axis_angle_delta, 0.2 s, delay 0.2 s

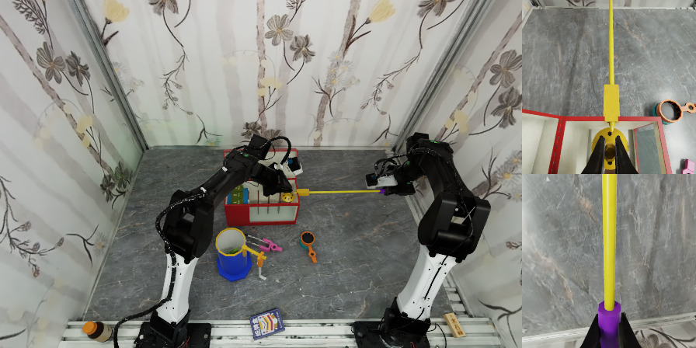R 423 -385 130, 16 12 -98, 99 3 16, 15. L 414 -32 157, 3 -76 -65, -100 -3 -1, 11. Camera -123 75 891, 63 -2 -77, -1 -100 1

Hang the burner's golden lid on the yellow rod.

right position: -0.2 2.7 0.4; rotation: -0.32 -0.84 0.44 0.4; gripper: 0.1
left position: 0.0 0.0 0.0; rotation: -0.75 0.41 -0.51 0.1; gripper: 0.1
